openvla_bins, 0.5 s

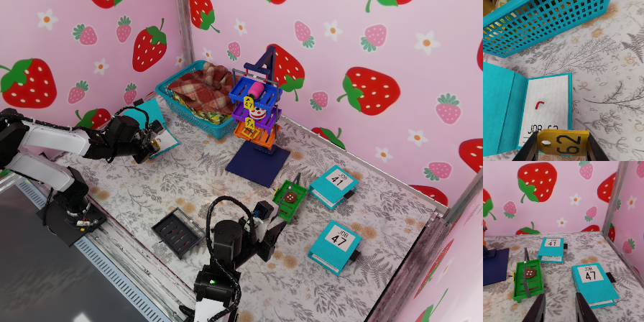R 87 147 924, 71 -41 57, 69 54 -48, 29. L -303 -55 1304, 43 -9 90, 59 78 -21, 42. Camera 1025, -1 -65 -76

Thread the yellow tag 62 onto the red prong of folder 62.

128 128 128 128 128 128 80 109 117 153 91 138 110 99
